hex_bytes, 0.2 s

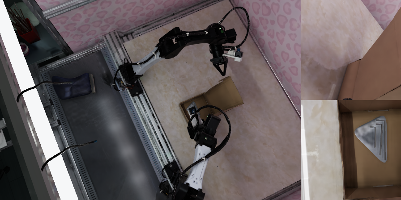R 220 1272 163, -13 89 44, 93 -4 35, 35. L 373 1236 418, 29 35 -89, -51 -73 -45, 0. Camera 1386, 0 98 22, 100 0 0

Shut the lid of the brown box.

8018047FE7F9809810A0F7FD80A81C80D7FA801FFF
